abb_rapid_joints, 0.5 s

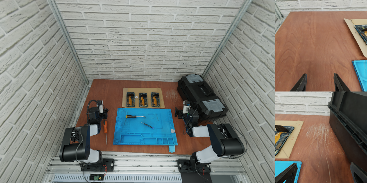R joints 4 89 19 48 3 -2, 382 -296 89, 93 -1 -37, 1 -100 6, 94. L joints 9 84 22 32 8 5, 367 333 77, 87 -2 -49, -2 -100 -1, 48. Camera -123 71 894, 64 -1 -77, 1 -100 2
T_ROB_R: MoveAbsJ [3.5,88.7,19.5,47.9,3.1,-2.0], vmax, fine, tool0;
T_ROB_R: g_MoveTo 94.0;
T_ROB_L: MoveAbsJ [8.6,83.7,21.9,32.1,8.3,5.4], vmax, fine, tool0;
T_ROB_L: g_MoveTo 47.5;

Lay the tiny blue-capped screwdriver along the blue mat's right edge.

T_ROB_L: MoveAbsJ [3.2,78.8,30.7,5.2,23.0,20.2], vmax, fine, tool0;
T_ROB_L: g_MoveTo 38.0;
